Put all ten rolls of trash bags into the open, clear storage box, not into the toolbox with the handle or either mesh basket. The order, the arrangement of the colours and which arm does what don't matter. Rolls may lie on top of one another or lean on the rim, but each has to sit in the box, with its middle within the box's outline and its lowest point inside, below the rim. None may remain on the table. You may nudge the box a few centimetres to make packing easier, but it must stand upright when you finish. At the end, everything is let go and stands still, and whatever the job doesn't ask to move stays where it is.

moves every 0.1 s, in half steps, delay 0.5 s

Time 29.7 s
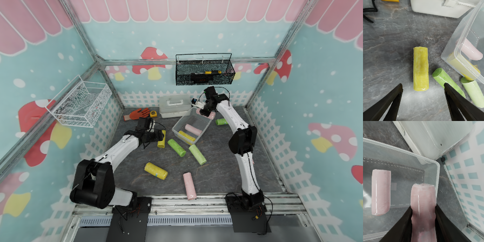C552 R541666403478586545544467584037 L464676356528584547595468500078

R500506515519514501490 L516546530
R497504523523514501490 L513544521
R496504526525516502490 L511538515
R497498523523514503490 L509534510
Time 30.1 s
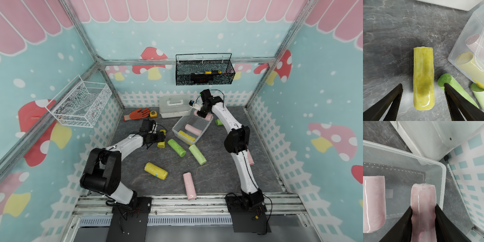C552 R538676404482588543547469583037 L465687360528585545595469500078

R495498522521510502490 L508538507497498501460
R497498523520508504490 L509538506497498501460
R499498519516508502490 L507536505497498501465
R500502511511506500490 L506534500495498502484
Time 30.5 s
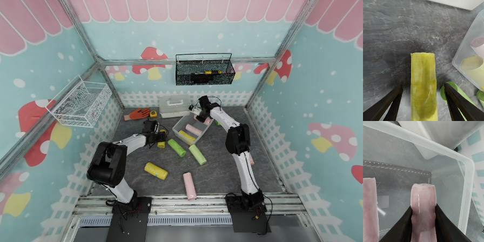C552 R539688404486588544550468580037 L467692364529584547595468499078

R502504505507506499520 L502528494495496502489
R503508499503506497520 L502522490493496501489
R503502497502504496515 L495500485493498501489
R502490501 L489478480493498501490
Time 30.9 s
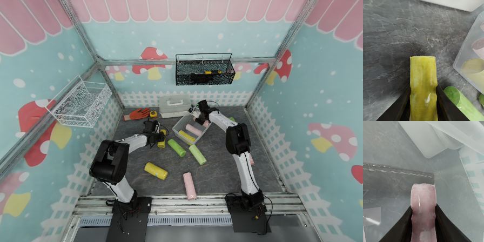C552 R538694405486585550553464577037 L468694366529583548595468498039

R501466498 L482448475493494501490
R502446496 L480420475495492502490
R503404488503506499500 L481402484496482498490
R502364484504506502500 L486394492495474496490
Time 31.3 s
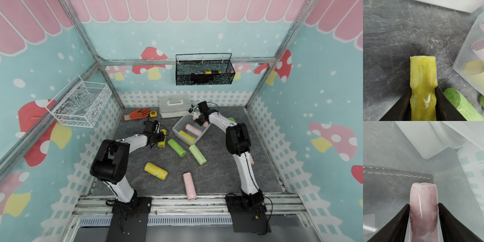C552 R538696407486584552553462575056 L468694366529582549595467498036

R504334465501510507500 L498396495493468495490
R505358467504510506500 L500434494493474497490
R505366450499512508500 L507438492491470496490
R508394421492514510516 L526440495487468495490
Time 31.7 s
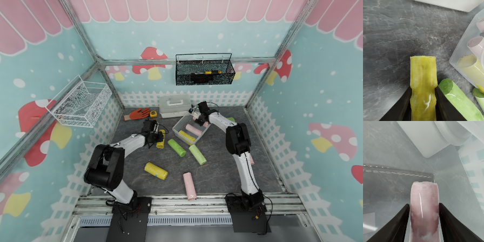C552 R539695406486585551553462576056 L467687362528584546595468500036

R510404392486516514516 L541422506490462494490
R510424379488516514521 L549426518494462493490
R507442382490516515513 L547454517491462494490
R507464393492516514507 L542486515486462497490
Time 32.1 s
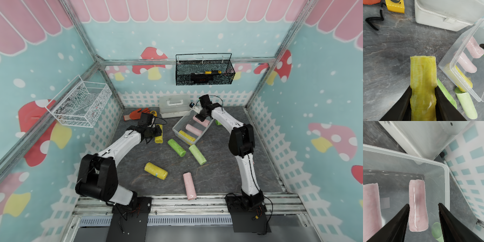C552 R539677404485583553556463574056 L465672362525583550593465511036

R506486401490516513500 L542502515483464500490
R504494406492516514500 L544498518487464499490
R502490410496516516500 L547490521492466499490
R501488412500514517500 L549492524493466497490
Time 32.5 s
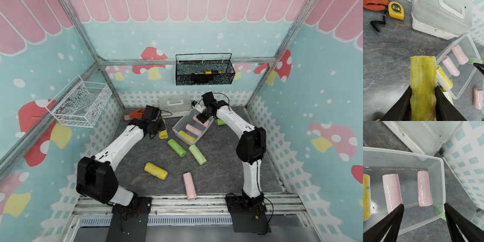C552 R540665390484585550562469572081 L473658363523582552589461523036

R501486414500514517500 L550496525492464499490
R502486416500516517500 L550500525492464499490
R502490416500516515500 L549506522493466501490
R502494415498516514500 L546510519493466501490
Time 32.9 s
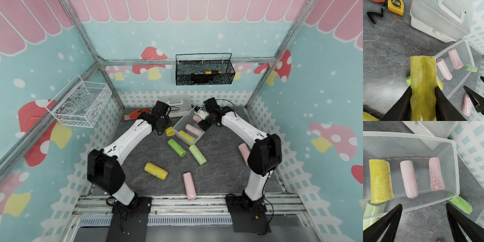C552 R541666372483588545568478570084 L482655366518585550584461537036

R503496413498516514500 L544510520493466501490
R504498415498516516500 L540514518493468501490
R505502413496516516500 L537520515493470501490
R507504414496518516500 L536524512492472503490
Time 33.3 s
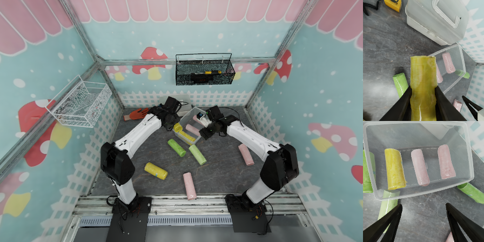C552 R542666357480588543573484567084 L491653369514585550578459548036

R504508415497516514500 L537530511492472503490
R505512420497516512500 L534532512494474504490
R506512433498514510500 L526536506493476506490
R507510447500514506500 L517534505493480506490
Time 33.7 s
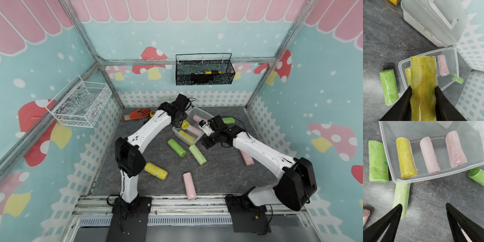C552 R542668343477588542577490563084 L500652373511586550570458557036

R507504473500512504500 L506528502495484507490
R506510485502512501500 L506532500497486507490
R506516491503510499500 L510536502496488509490
R506522490503508499500 L517540505497490507490
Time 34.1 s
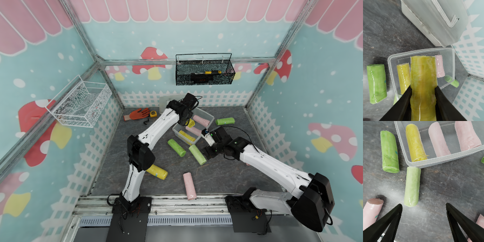C552 R542670328473588540580498560084 L508653375508587549563457565036

R506516491504506500500 L517542505497490507490
R504510495506506500500 L512540503497490507490
R503506497508506501500 L511532505499490508490
R503506497506506500500 L510530506500492506490
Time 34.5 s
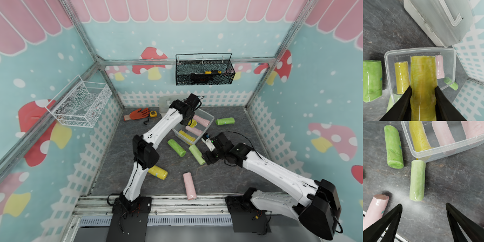C552 R542673322471588539582501558084 L510655376506587548559458569036

R505508498506506500500 L511532505499492508490
R504504500506506500500 L506532502499492508490
R506500502506506500500 L504530502499494508490
R505494504507506499500 L500526500499494508490
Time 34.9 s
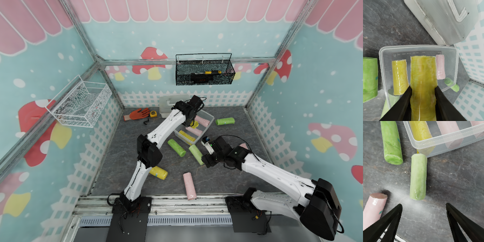C552 R542677320472588538582502557084 L513658376505588547557459571036

R505492504505506498500 L498526499499494508490
R507494503505504498500 L498526499498494510490
R507494503505504498500 L497526501498496510490
R507494503 L498524499499496508490
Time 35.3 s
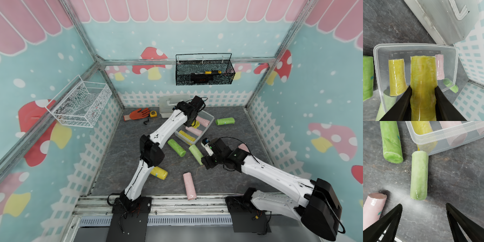C552 R541679319472588538582502557084 L514659377505588547556458572036

R506498500 L498514499500498506490
R504502500 L496504498
R503504497
R501502498
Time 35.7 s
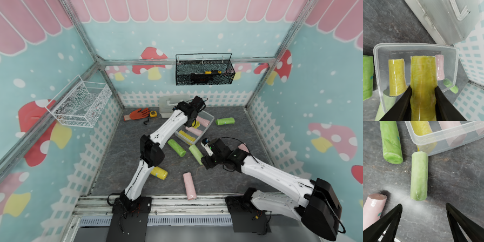C552 R541679319472588539583501556084 L515660377504588548555459572036

hold
hold
hold
hold
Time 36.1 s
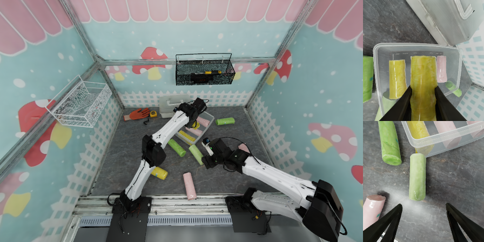C552 R542678319473587541583500555084 L515662377501588548556460573036

L502494501
L502494501
L502494501
L502494501
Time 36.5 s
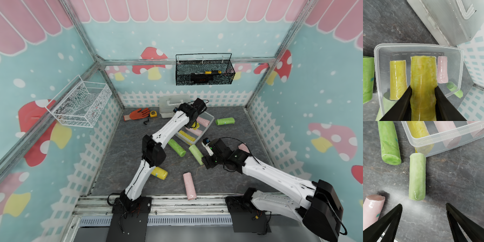C552 R542678319473587541583500555084 L514663377500588547556461573036

L502494501
L502494501
L502494501
L502494501
L502494501
L502494501
L502494501
L502496501
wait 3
R487512505505500504500 L502516501501498503490
R476526512509502506500 L502534501500498506490
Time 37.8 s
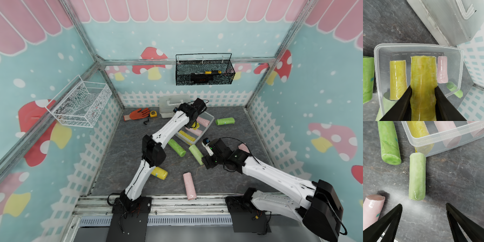C552 R542678319473587541583500555084 L514663377500588547556461573036

R466544521517502511500 L504562502500496517490
R459554533524504516500 L502586501498494525490
R466538536524506516500 L499582502498492525490
R462526545528506520500 L495594502497492524490
R459520552532506522500 L491590505499492523490
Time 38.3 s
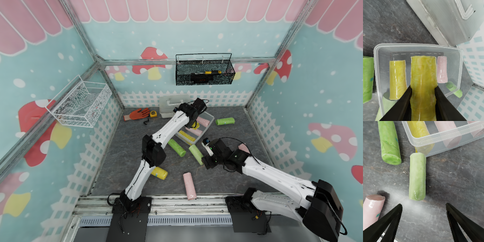C552 R542679319472587541583500556084 L514663377500588547556461573036

R461532553526506517500 L488578508499494519490
R464538552519506512500 L487582505498494516490
R465524548516506513500 L488584502494496515490
R473514541514504512500 L490582503495496513490
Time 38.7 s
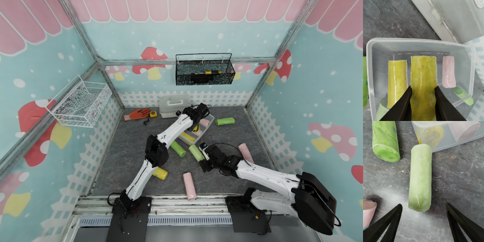C552 R538689320470584545583499556084 L516672376492588546558466574036

R482504534513504512460 L495576507495498511490
R489504528510504508460 L496572509496498509490
R492504520507504505460 L497566507496498509523
R496502516505504504478 L497558507497498507523
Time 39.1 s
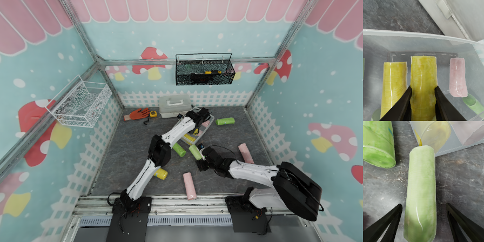C552 R534698325468580551583499556084 L516681377486588546559470575036

R500496511506504502485 L497536507500498506515
R503490508506504502488 L493526501500498506500
R511472494506504502488 L490502498503498503500
R523454481506504502488 L490480494506498500500
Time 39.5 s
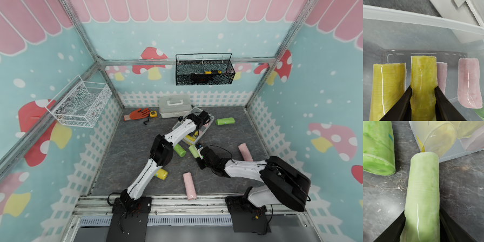C552 R531700328465577553583500556042 L516689378484588544559473576039

R535424462504502502490 L491438490513498495500
R541410448 L496390490520498489500
R549406444499498497490 L495354487519496484500
R555410445495496491490 L493340484516494483500
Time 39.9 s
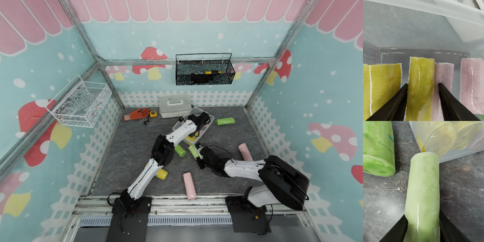C552 R531700328465577554583500555037 L517691379485588545559471576057

R551406475492494488490 L475354462505494489517
R540396503492490488490 L460370440492494493517
R527418535491488490490 L444410419483494500522
R516444550493486491490 L442438409481494499513
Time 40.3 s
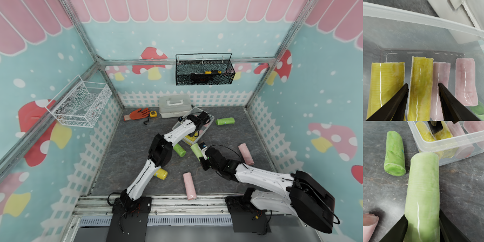C552 R534686322461573556583501556037 L517684378488586549557466575057

R503466555493482491490 L439464406480496501507
R492474562494480493490 L440490404478496500500
R483466573500480500490 L444504410479496498500
R478462580503480503490 L447514414480496496500
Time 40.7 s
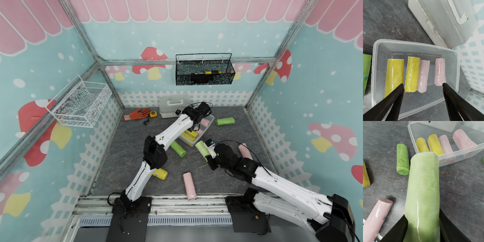C552 R540669320461574555582500558037 L516661375493584554552457574076

R482470555505484504490 L468512441486498497500
R481470557505486504490 L470512442489498495500
R481470563503486503490 L465518438487498495500
R481466585503486503490 L451526419482498497500
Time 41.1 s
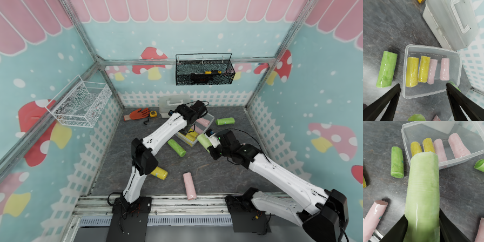C552 R543664330463579549579499561037 L506653362492588548550462578086

R484472565506490502490 L466514441487498495500
R486474561504488502490 L466512441487496495500
R485476563503486503490 L461520437486496498500
R483472584503486503490 L448530421480496501500
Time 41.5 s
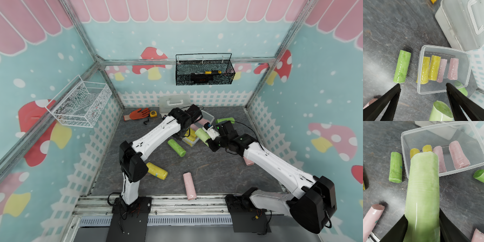C552 R541662339461580545576500566037 L499654352491590542548467581086

R490480563503490503490 L461522437483496500500
R487482557501488503490 L460520434483496500500
R488482562501488503490 L454524427480496501500
R486478583501488503490 L440534413475496503500
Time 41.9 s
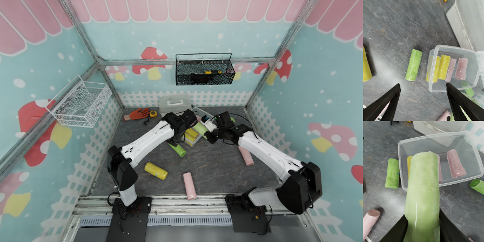C552 R539660349459581543573500569037 L493656344492592537547470583086

R492486562501490503490 L454524432480496501500
R492492557499490502490 L455524430480496502500
R492494557497488501490 L451530424477496504500
R488492577499488502490 L439538410474496505500
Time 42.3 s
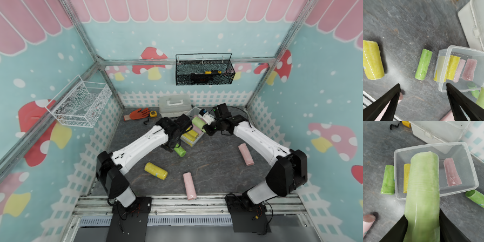C552 R537658359458581541570500571037 L488658335492594532545475586086

R494498558499490502490 L452528427477496504500
R497508550497490501490 L451530428479496504500
R497512550497490501490 L451536428478496506500
R494512562499490502490 L444544421475496507500
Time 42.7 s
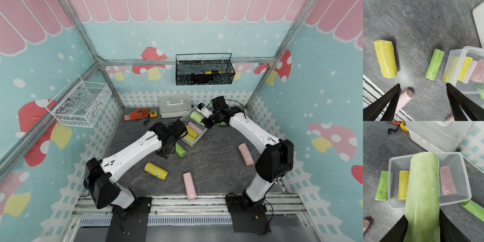C552 R536657370457581540567500574037 L482660326492596526544480587086

R498514553499492502490 L451534430478494506500
R501522539497492503490 L460534445483496506500
R502522531498494504490 L466538456485496505500
R501520530498494504490 L468542461484496507500
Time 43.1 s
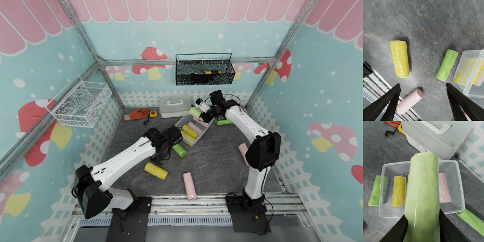C552 R534657380456582538565500576037 L475664317491598520544486589086

R501520529 L475536471488496504500
R499514528500496504490 L480530475488496502500
R500514522 L481526477490496503500
R502510522 L480526475490498503500
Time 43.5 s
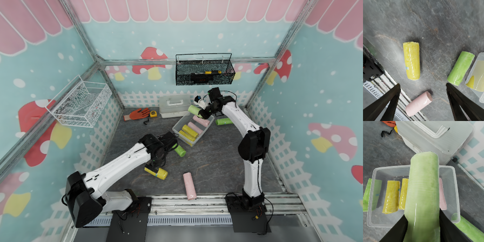C552 R534660388456582536562500578037 L470668310489598514543492590086

R501510524 L480526475490498503500
R501512524502496505490 L480528475490498503500
R502510520 L483522478490498503500
R502506516 L485518479490498503500
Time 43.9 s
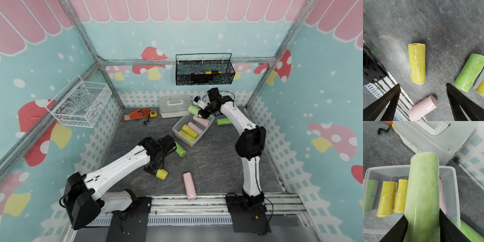C552 R534663391455583535562500579037 L467672307487599511543495590086

R501500513 L486514481490498503500
R499498513 L485514479490498503500
R499498513 L485514479490498503500
R499498513 L485514479490498503500
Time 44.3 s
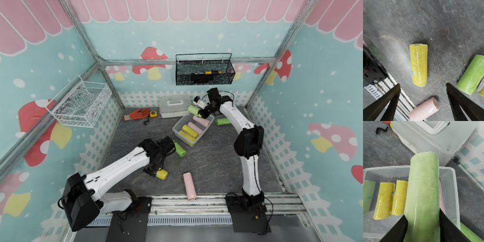C552 R534665393455583534561500579037 L466674306487599510542496591086

R500498511 L488510482490498503500
R501502507 L492504488495500502500
R500500504 L493502491
L494502493
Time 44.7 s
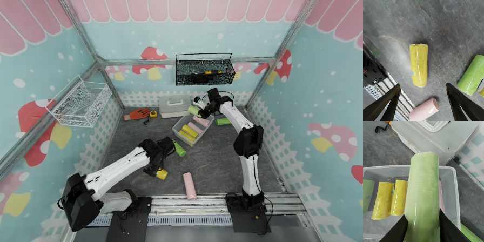C552 R534665393455583534561501579037 L466674306487599510542496591086

L496500494
hold
hold
hold
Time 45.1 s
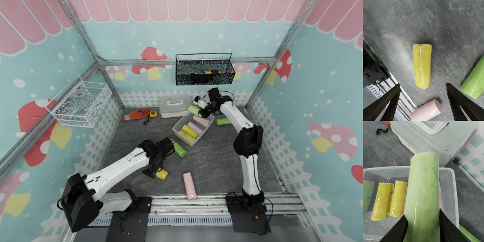C552 R534665394453582534560501580037 L465676304487599507541499591086

hold
hold
hold
R503520499499500497490 L497522503
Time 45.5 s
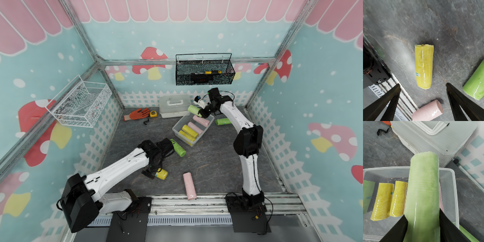C552 R534665394453581534560502580037 L464676304486599506541500591086

R506538496496500494490 L494544504
R509570493493502491490 L493570506
R513596488488502487490 L497582514
R513588490488502487490 L502570520504502495500
R510584496493502486490 L507566526507502494500
R508586497495502487490 L508564527507502494500
R507586492496502490490 L508558523507502494500
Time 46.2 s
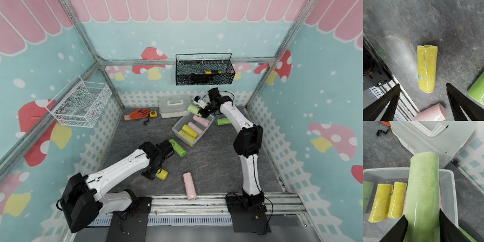C552 R534666395453581535560501580037 L463680302484599504541503591086

R507586494496502490490 L507548520506502496500
R507568494499500493490 L509534521507502494460
R505550498500500494490 L507528520506502496460
R505536498500500496521 L505520515503500497460
